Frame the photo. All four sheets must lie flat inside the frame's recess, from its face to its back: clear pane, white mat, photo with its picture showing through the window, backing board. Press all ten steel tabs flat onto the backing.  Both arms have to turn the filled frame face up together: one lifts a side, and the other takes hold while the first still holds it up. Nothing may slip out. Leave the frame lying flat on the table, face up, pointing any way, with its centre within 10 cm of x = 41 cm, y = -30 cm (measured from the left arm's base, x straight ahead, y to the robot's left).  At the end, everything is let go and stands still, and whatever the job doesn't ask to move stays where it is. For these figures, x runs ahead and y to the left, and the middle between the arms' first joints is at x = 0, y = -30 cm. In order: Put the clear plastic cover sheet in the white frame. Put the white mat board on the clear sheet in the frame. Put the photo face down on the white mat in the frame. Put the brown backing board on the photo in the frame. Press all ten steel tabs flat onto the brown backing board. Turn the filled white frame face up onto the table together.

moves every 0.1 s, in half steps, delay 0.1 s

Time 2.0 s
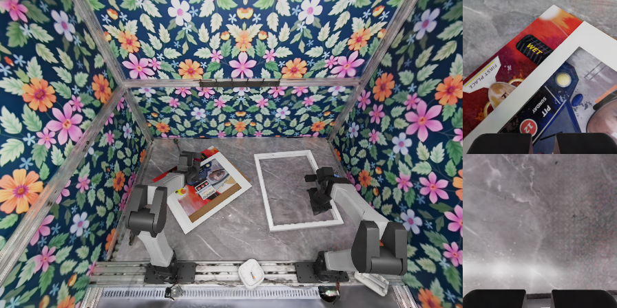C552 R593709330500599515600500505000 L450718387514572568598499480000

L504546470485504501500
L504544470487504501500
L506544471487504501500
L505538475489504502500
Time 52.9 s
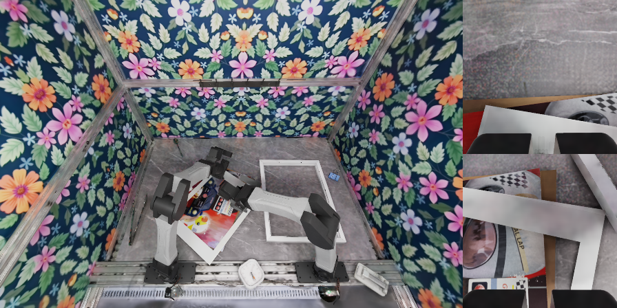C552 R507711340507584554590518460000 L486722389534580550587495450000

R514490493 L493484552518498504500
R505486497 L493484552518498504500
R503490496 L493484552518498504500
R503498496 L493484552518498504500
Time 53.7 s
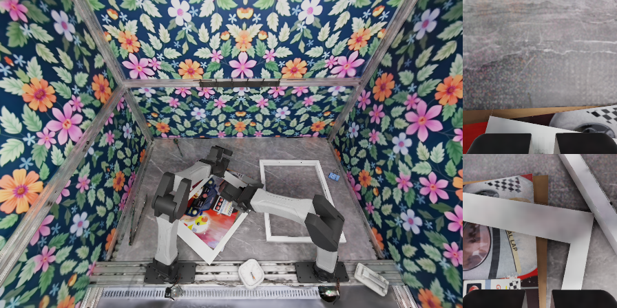C552 R509709339508583555590518460000 L487722392533578553587496451000

L490484527510500502500
L494486519508500502500
L497486516506500501500
L498486512
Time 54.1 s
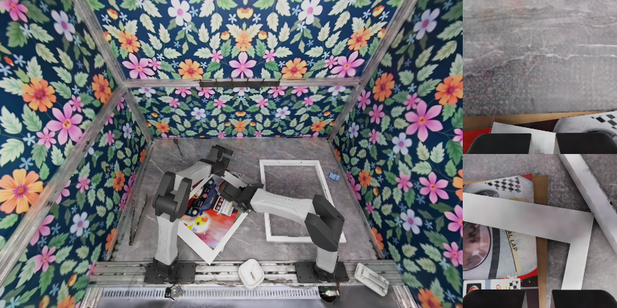C552 R509709339508583555590518460000 L486722394532577555587499451000

L498486508
L501486504
L501488504
L501488504
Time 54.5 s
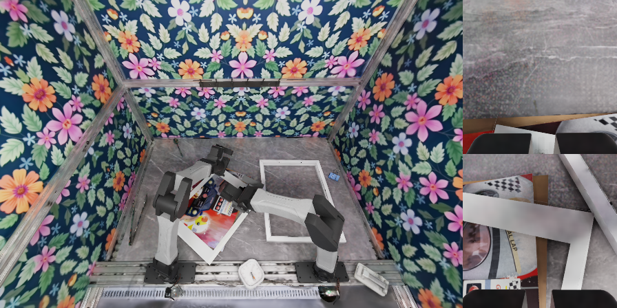C552 R509709339508583555590518460000 L486722395531577556587500451000

L500490502
L502492502
L502492500
L502492500
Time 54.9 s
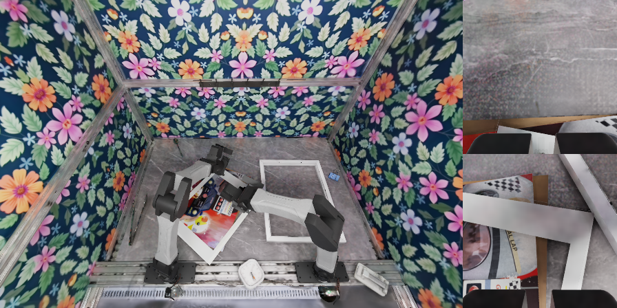C552 R509709339508583555590518460000 L486721396531577556587500451000

L502494500
L502494498
L502494498
L502494500
L502494500
L502494500
L500496498
L500496498
L500496498
L500496498
L500496498
L500496498
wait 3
L500504498
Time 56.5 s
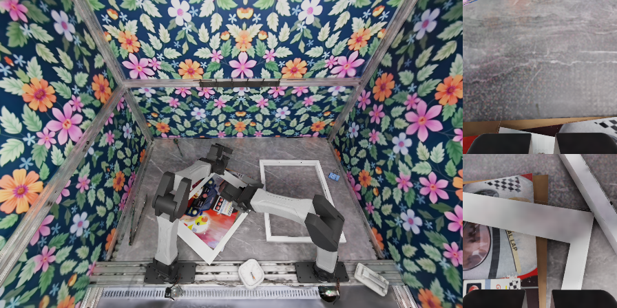C552 R509709339508583555590518460000 L486720396532576557587501451000

L500504498
L498510500
L496518499496500497500
L496526499
L496534499
L495542495
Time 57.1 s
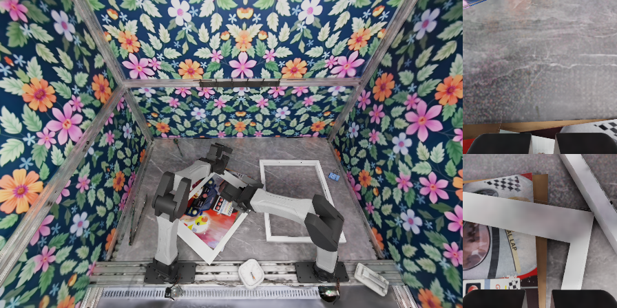C552 R509709339508583555590518460000 L486719397533575558587500451000

L494550491491500502500
L493552486491500504500
L491552486489500504500
L491552484489500504500
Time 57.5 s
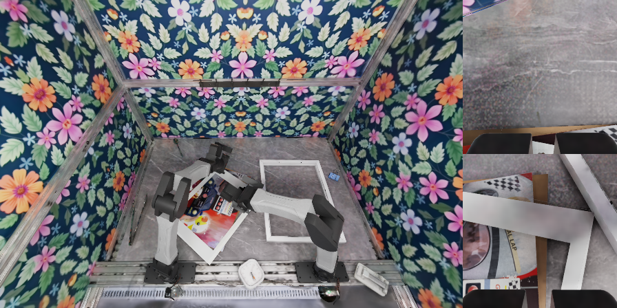C552 R509710339508583555590518460000 L487719398534573559587500451000

L491552484489500504500
L491552484489500504500
L491552484489500504500
L493546486489500504500
L494536491491500502500
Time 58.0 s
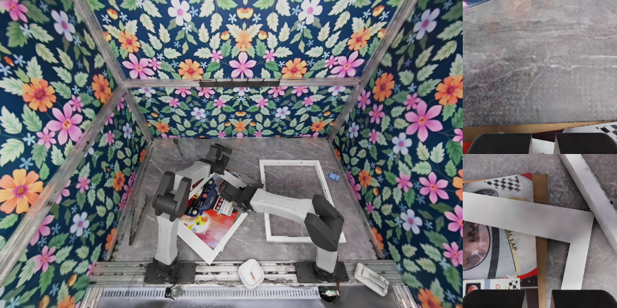C552 R509710339508583555590518460000 L486721397534574558587499451000

L495526493
L495524493
L495524493
L495524493495498503500
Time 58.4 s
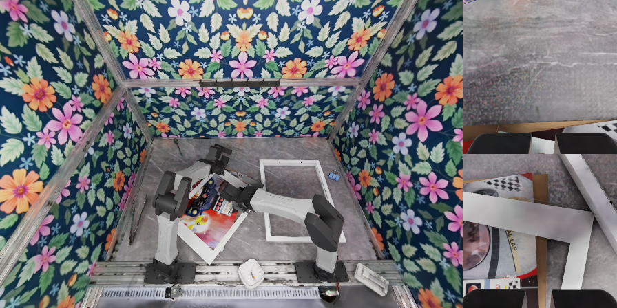C552 R509710339508583555590518460000 L486722397534574557587499450000

L495524493
L495524493495498503500
L496522491495498503500
L494522491495498503500
L494524491495498503500
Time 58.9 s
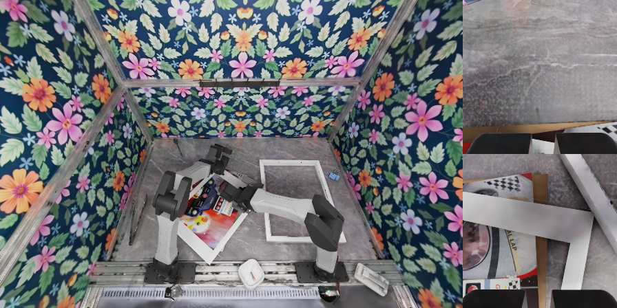C552 R509710339508583555590518460000 L486722397534574558587499450000

L494524491493498505500
L494524489493498505500
L496522489493500503500
L493520492493498503500
L493518494493498503500
L486518499493496505500
L479518504493496503500
L471518512495494503500
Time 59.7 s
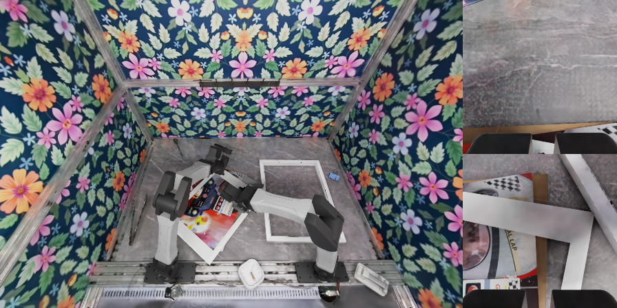C552 R509710339508583555590518460000 L486722397535574558587498451000

L461518519495492505500
L452518523494488507500
L445518527496486509500
L439518528496486509500
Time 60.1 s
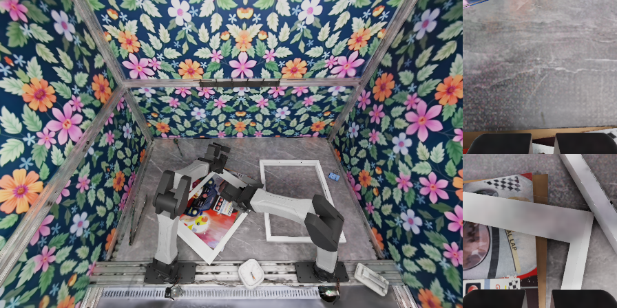C552 R509710339508583555590518460000 L485722400536573557587495451000

L433518529496484511500
L429518528497484514500
L426518530497484514500
L426518530497484514500
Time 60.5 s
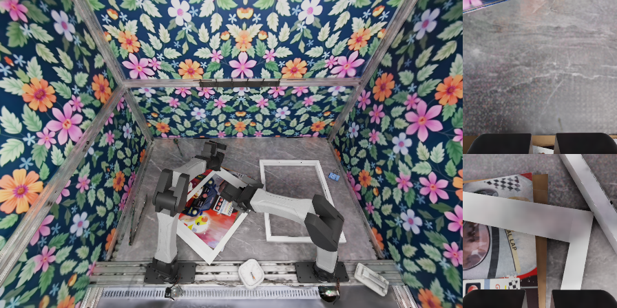C552 R509710339508583555590518460000 L481722403536573558589493454000

L424518529497484516500
L427518526497484516500
L430518524497484516500
L437518520497486516500
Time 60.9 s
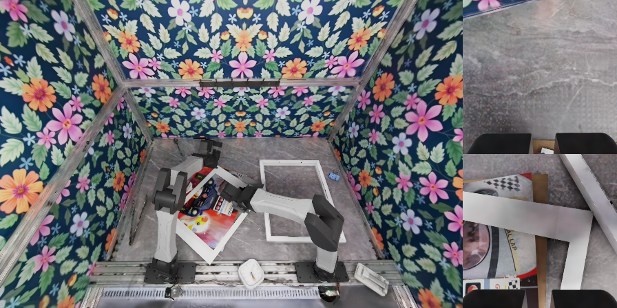C552 R509710339508583555590518460000 L476722407534573559590492458000

L442518514499488516500
L449518510499490516500
L456518505497490516500
L456518505497492516500
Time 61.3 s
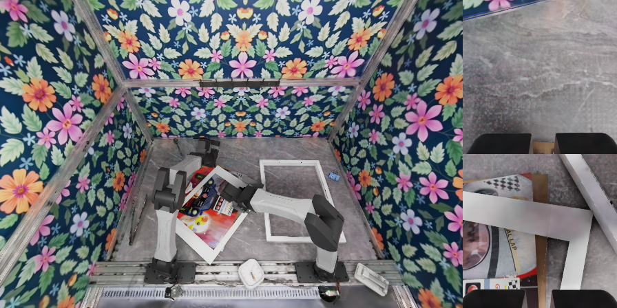C552 R509710339508583555590518460000 L474722409533573560591492460000

L456518505497492516500
L456516505497492516500
L456516505497492516500
L456516505499492516500
L456518505499492516500
L456518505497492516500
L456518505497492516500
L456516505499492516500
L456518505499492516500
L456518505497492516500
L458518504497492516500
L458516506499492516500
L500500500500500500500
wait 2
L496502499
L496506497498498510500
L498510498498496520500
L494512499498496518500
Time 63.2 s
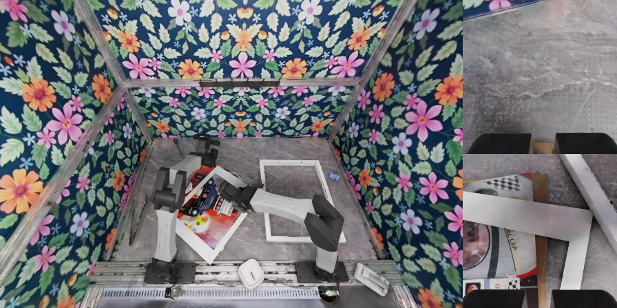C552 R509710339508583555590518460000 L474722409532573560591492460000

L485516501499494516500
L475514503497496514500
L469514504498494512500
L460514506498494512500
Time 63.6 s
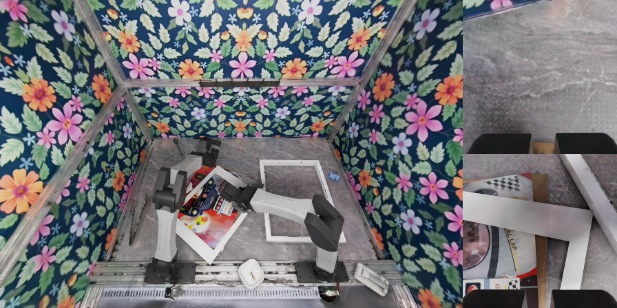C552 R509710339508583555590518460000 L474722409530574560592494461000

L449514508498492512500
L439514510498490512500
L426514511497488514500
L422514512499488514500
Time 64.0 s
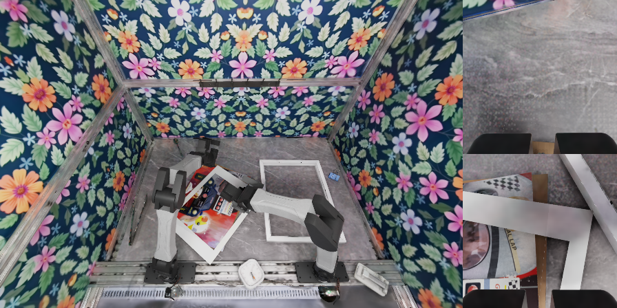C552 R509710339508583555590518460000 L472722409530574560592493461000

L422514510499488514500
L429514508497488516500
L436512505497490516500
L457502501497494516500
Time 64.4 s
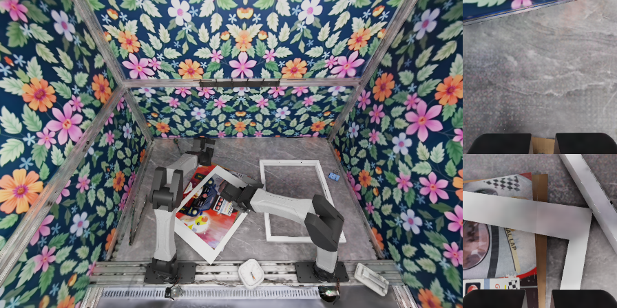C552 R509710339508583555590518460000 L467722411529574561593493464000

L474494497497496516500
L480482498499496514500
L486468499501496513500
L488456500501498513500
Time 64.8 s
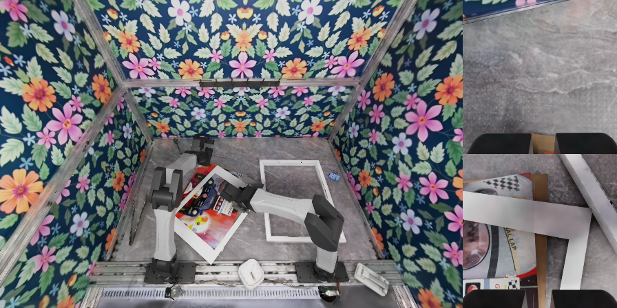C552 R509710339508583555590518460000 L465722411527575560593494465000

L489444502502498511500
L492436507506500509500
L498428512509500506500
R486502507504502499500 L477422503512504500514
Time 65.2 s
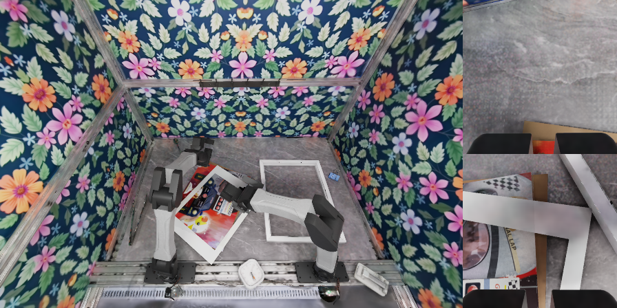C552 R509710339508583555590518460000 L463722408524579556594495467000

R470504514506502499500 L456418497513506495510
R448514522509504496500 L419424467509510486518
R433524527513506495500 L389428444508510479505
R444526523513506495500 L387434423510514471516
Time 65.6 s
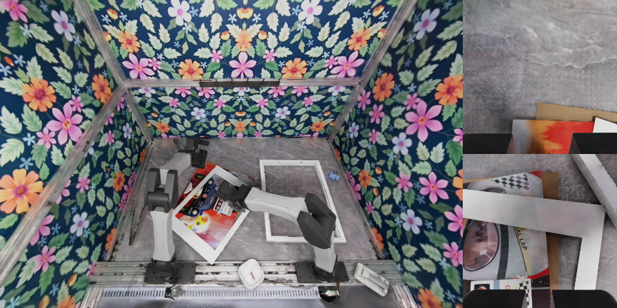C552 R503711341509582556590517460000 L455722403527581552594490467017

R466522515511506494500 L403438415513518466509
R490514510507504495500 L426444403516520462506
R496510509507504497500 L442448398520520461500
R499514506506502499500 L468456420519518469500
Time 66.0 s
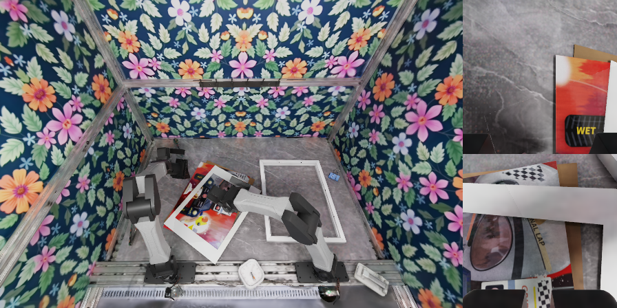C552 R498716343512581558590516459000 L435722386542575550590471468030

R497520505506502499500 L486466448517516477500
R499524504 L504472480517514489500
R506532499 L509480494515510497500
R509536498 L511486496510508502500
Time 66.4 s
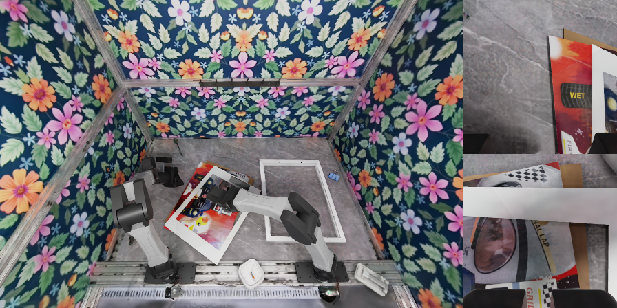C552 R496716344511580560589519459000 L431721377554566552584460463029

R511538494 L507490495505506503500
R516536491499502494500 L507492497505504505500
R516534491499502494500 L507492497505504505500
R516532491499502494500 L507492497503504505500
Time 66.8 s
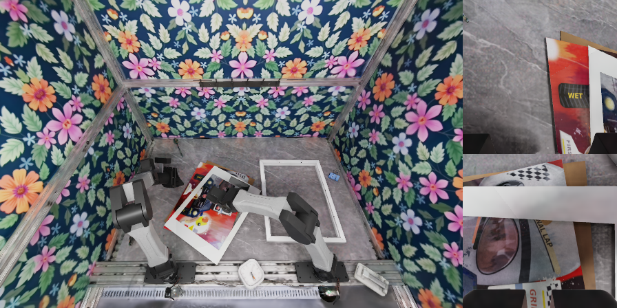C552 R496717345510579560589520459000 L431721377556564553583460462029

R516530491499502494500 L507492497503504507500
R516530491500502492500 L509492498503504507500
R516530491500502492500 L507492497503504507500
R516528491497500493500 L507492497503504507500
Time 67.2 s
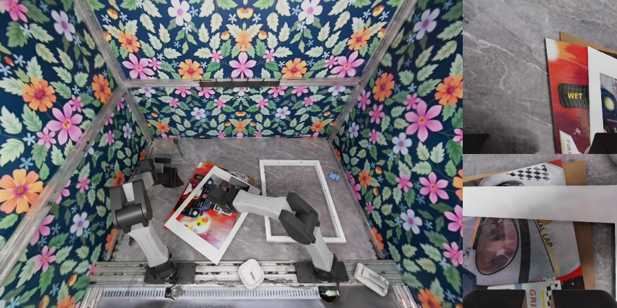C552 R496718345510579561589520459000 L431720377556564553583460461029

R516526491495500493500 L507494497503504507500
R514522491495500493500 L507496497501504506500
R514518493495498493500 L507496497501504506500
R514516493495498493500 L507496497500504508500
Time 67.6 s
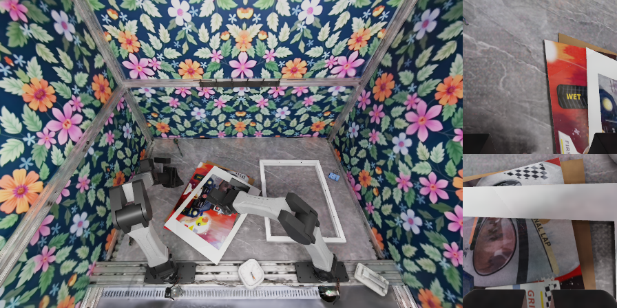C552 R496719344510578562588521458000 L431720377556563554583459461029

R514516493495498493500 L507496497500504508500
R512516492495498493500 L507496497500504508500
R511516494495498493500 L507496497500504508500
R511516494495498495500 L507496497500504508500
R509516494495498495500 L507496497500504508500
R510516492495498493500 L507498497500504508500
R510516492495498493500 L507498497500504508500
R509514494495498495500 L507496497500504508500
R509514494495498495500 L507496497500504508500
R509516494495498495500 L507496497500504508500
R508514493495498495500 L507496497500504508500
R509516494495498495500 L507498497500504508500
R508516493495498495500 L507484497500504508500
R508516493495498495500 L507472497500504508500
R508516493495498495500 L506456499502504509500
R508514493495498495500 L506442501503502507500
R508514493495498495500 L507428508507502508500
R506514493495498497500 L505416513511502508500
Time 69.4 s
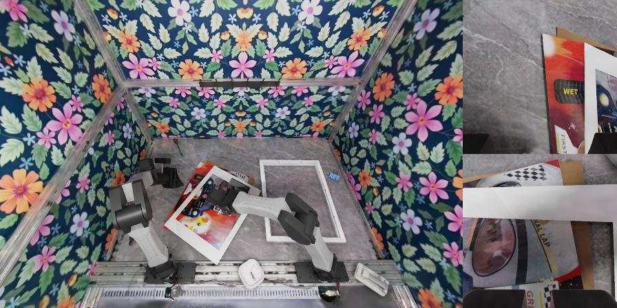C552 R496719344511577562588521458000 L431720375557565550582457463029

R501516494495498497500 L497406514518498512500
R497518493495498497500 L489394516528494514500
R491518496495498497500 L471400490527478516500
R482516498495498497500 L460418455520466514500
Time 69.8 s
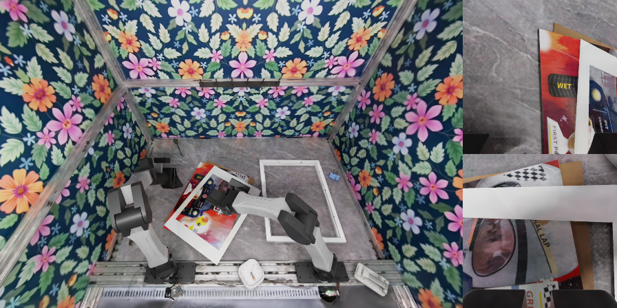C552 R496719344511577563589521458000 L431716372555567550583457465029

R473516501494498499500 L451444429512454511500
R467518501494498501500 L446454425510448510500
R458516504493498503500 L450456424514446511500
R450516506492498507500 L454456427518444512500
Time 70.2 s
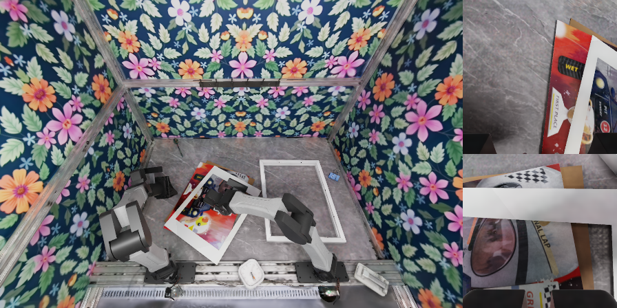C552 R495719345516576563590515459000 L426714357541568560590460484029

R446518505492498509500 L457462430520444512500
R444516503492498511500 L461470433522444513500
R443518500491498512500 L470480457514458509500
R444518496489498514500 L477488481509472506500
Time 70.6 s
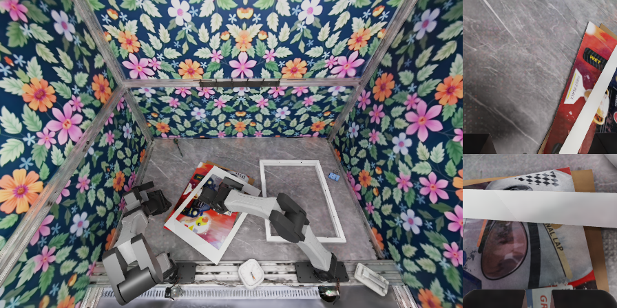C552 R492719347518575564590514459000 L421715343520567572592463509029

R451518492489498514500 L481490504509486506500
R458518487489498514500 L483492511511492508500
R466516485489498514500 L485492513511496508500
R473516482489498514500 L485492511511496508500
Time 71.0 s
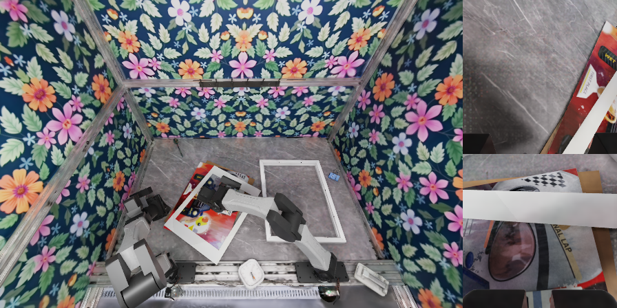C552 R490719348518574564590514459000 L420719340515567572591462516029

R475516481489498514500 L485486513511498508500
R479516481487498514500 L487482516512498509500
R479516481487498514500 L486474518512498509500
R477516481487498514500 L486470518512498509500
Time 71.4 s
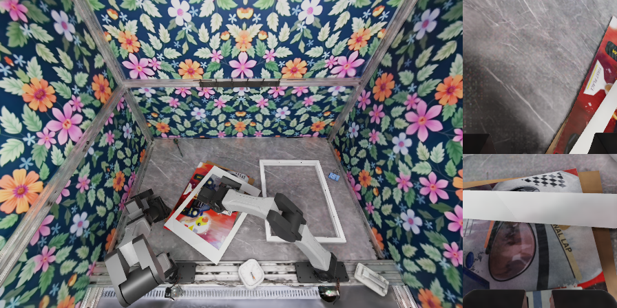C552 R490719348518574565590514459000 L420722339515568572591462518029

R477516481487498514500 L486468518512498509500
R477516481487498514500 L486468518512498509500
R477516481487498514500 L486468518512500511500
R477516481487498514500 L486468518512500511500
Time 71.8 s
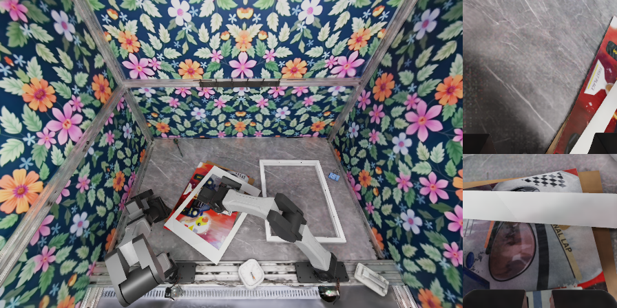C552 R490719348517574565590515459000 L420722339515568572591461518029

R477516481487498512500 L487468516512500511500
R477516481485498511500 L489472516511500508500
R477516481485498511500 L491480512507500506500
R477516481487498512500 L494488509
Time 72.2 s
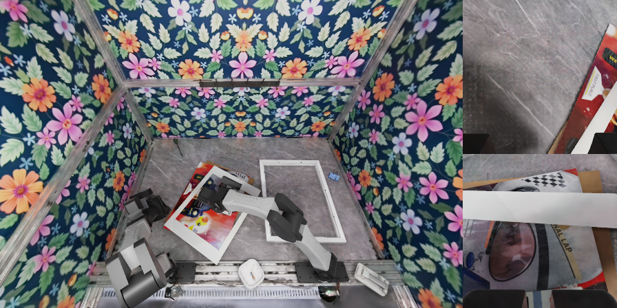C552 R490719348517574565590515459000 L419720340512565575592463517029

R477516481487498512500 L494488507
R477516481485498511500 L496490507
R477516481485498511500 L496490507
R477516481487498512500 L497494505
R477516481487498512500 L499496504
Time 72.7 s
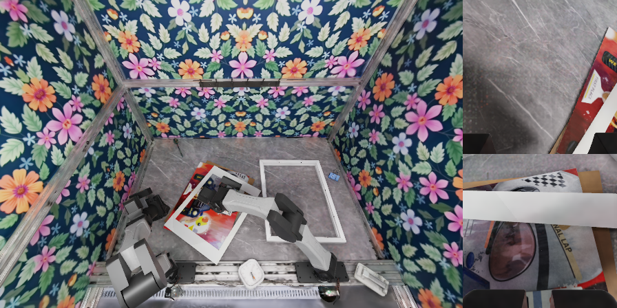C552 R490719348517574565590515459000 L418718341512565575592464516029

R477516481485498511500
R477516481485498511500
R477516481487498512500
R477516481487498512500
R477516481485498511500 L516506513500500498500
R477516481485498511500 L527512528499498496500
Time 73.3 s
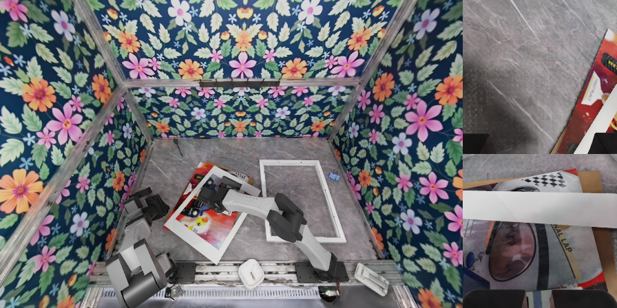C552 R490719348517574565590515459000 L418718342511564576592465516029

R477516481487498512500 L540520535496496491500
R477516481487498512500 L547530530493494486500
R477516481487498512500 L531526517492492488500
R477516481485498511500 L518526502491492492500
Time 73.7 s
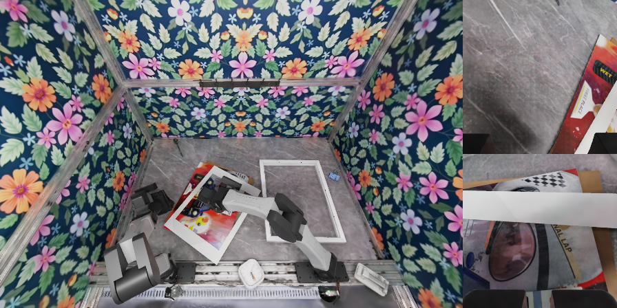C552 R490719348517574565590515459000 L423719349512562577592464514029

R477516481485498511500 L508522493493494494500
R477516481487498512500 L508518493495496495500
R477516481487498512500 L510518490493498494500
R477516481485498511500 L511520488493498494500
